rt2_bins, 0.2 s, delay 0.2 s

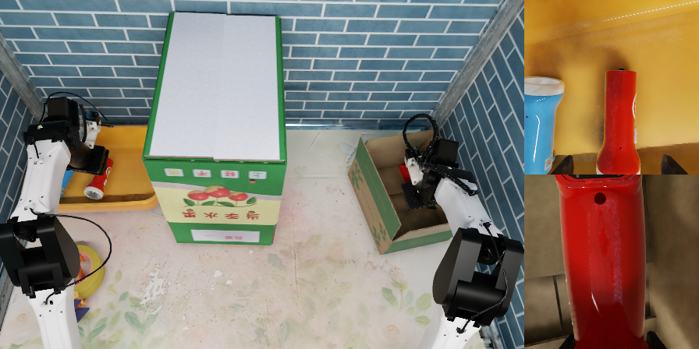R 474 -449 68, 34 -20 -92, 14 -96 26, 45. L 551 392 98, 34 5 -94, -12 -99 -10, 60. Camera -5 5 963, 52 -5 -85, -2 -100 4

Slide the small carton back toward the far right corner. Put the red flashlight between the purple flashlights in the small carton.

0 126 128 126 127 130 128 98 128 128 128 128 128 128 90
